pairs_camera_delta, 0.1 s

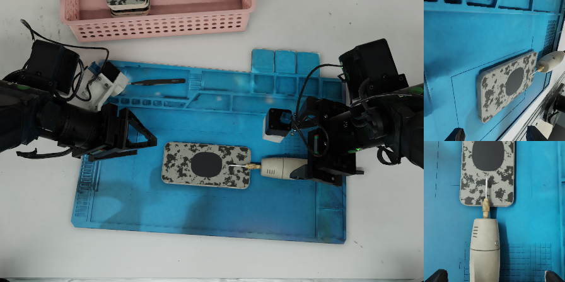R 133 15 815, -51 23 83, 7 -95 31, 72. L -115 6 840, 74 25 62, 67 -21 -72, 47. Camera 859, 0 -32 -95

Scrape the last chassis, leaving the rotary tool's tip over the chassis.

R: position x=+30 y=-1 z=-45 rotation rx=-1.5 ry=+0.4 rz=-0.5 grip=+15 | L: position x=-35 y=-13 z=-55 rotation rx=-0.1 ry=+3.5 rz=+0.8 grip=+41
